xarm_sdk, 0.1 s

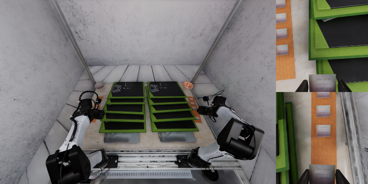R 340 -472 89, 47 -6 -88, -14 -99 -1, 41. L 300 362 126, 51 -5 -86, -10 -99 0, 41. Camera -59 61 801, 66 0 -75, 0 -100 -1
right.set_servo_cartesian([339.9, -472.3, 89.2, -179.4, -28.2, -8.3])
right.set_gripper_position(366)
left.set_servo_cartesian([300.1, 361.9, 126.5, -179.9, -31.0, -5.9])
left.set_gripper_position(364)

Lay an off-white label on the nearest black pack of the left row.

right.set_servo_cartesian([308.5, -445.5, 116.8, -179.4, -27.9, -5.4])
right.set_gripper_position(276)
left.set_servo_cartesian([268.0, 283.9, 118.2, -180.7, -27.5, 0.4])
left.set_gripper_position(275)
